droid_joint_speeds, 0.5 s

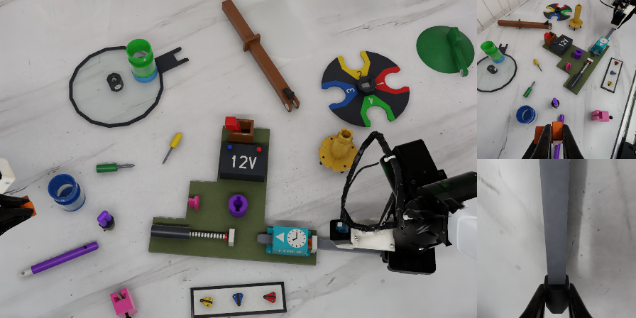R joints 17 79 41 -51 0 -67, 194 -244 33, 1 0 -100, 99 -10 1, 22. L joints 34 66 61 -86 51 92, 202 281 223, 41 -67 -62, -85 -53 0, 9. Camera -10 16 853, 41 -1 -91, -1 -100 1

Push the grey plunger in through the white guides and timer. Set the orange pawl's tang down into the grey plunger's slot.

[0.11, 0.04, 0.04, 0.00, 0.00, 0.11, 1.00, 0.00, 0.00, 0.00, 0.00, 0.00, 0.00, 1.00]
